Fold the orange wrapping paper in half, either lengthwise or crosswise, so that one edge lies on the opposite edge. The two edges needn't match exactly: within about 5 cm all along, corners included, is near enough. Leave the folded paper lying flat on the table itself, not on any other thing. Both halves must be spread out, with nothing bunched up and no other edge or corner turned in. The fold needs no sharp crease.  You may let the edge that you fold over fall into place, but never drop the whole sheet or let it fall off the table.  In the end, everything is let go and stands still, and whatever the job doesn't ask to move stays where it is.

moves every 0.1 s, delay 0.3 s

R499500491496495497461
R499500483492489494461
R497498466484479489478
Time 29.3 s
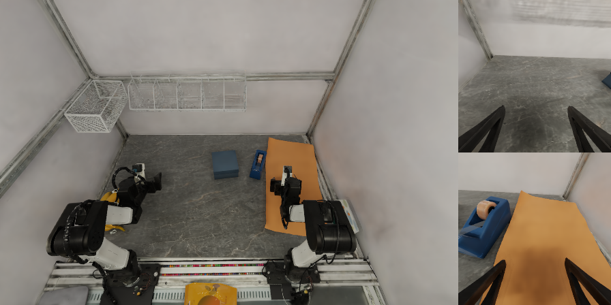C550 R571705381512544589599491491092 L409698381500531595600496501092

R498498454479472485500
R494505444473466482500
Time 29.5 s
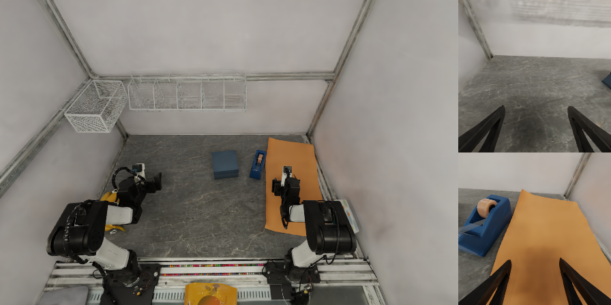C550 R570706380510546588599490494064 L409698381500531595600496501092

R490514439468462481500
R487519437465459481500
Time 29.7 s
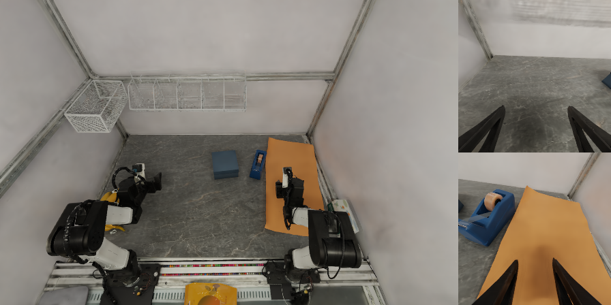C550 R571703376506549587599485502054 L409698381500531595600496501092

R487517435465458482500
R487517431465458482500
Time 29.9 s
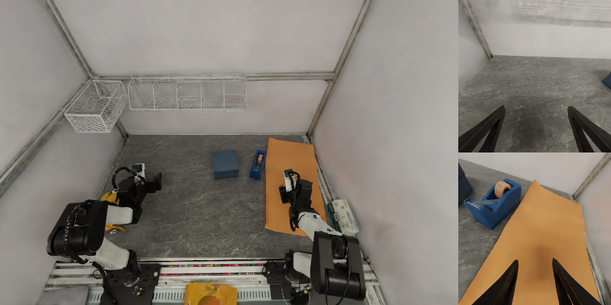C550 R572702368500558582595476517053 L409698381500531595600496501092

R487517429465458482500
R489517427466459483500
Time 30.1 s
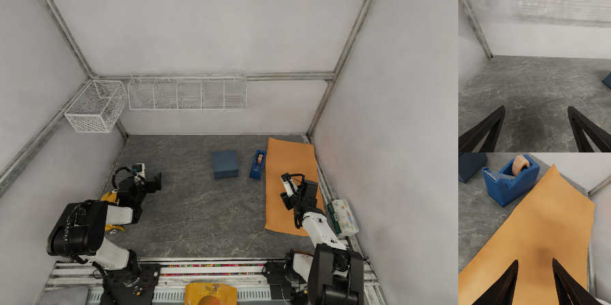C550 R572704361493570571588471538053 L409698381500531595600496501092

R492517427466459482500
R496517427467460481500
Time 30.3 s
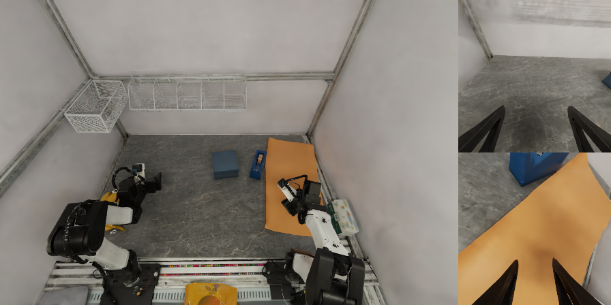C550 R571706352488582557576470558053 L409698381500531595600496501092

R498516427467460480500
R500513437471466483500
